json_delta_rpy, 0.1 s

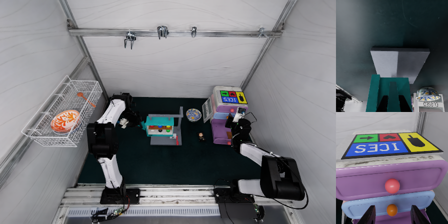R 407 -364 199, 95 -24 -19, -24 -97 0, 44. L 363 224 144, -2 -42 -91, 100 -1 -2, 10. Camera -125 64 865, 64 -2 -76, -1 -100 1

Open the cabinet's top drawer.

{"right": {"position": {"x": 5.7, "y": -0.6, "z": -1.2}, "rotation": {"roll": 0.0, "pitch": 0.1, "yaw": 0.5}, "grip": 0.42}, "left": {"grip": 0.00}}
